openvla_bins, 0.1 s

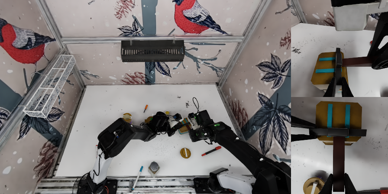R 278 223 840, -9 34 94, 96 -23 18, 16. L 213 176 879, 91 2 41, 26 75 -61, 10. Camera 883, -1 -64 -77

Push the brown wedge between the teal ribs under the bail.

128 128 128 128 128 128 1 128 128 128 128 128 128 0
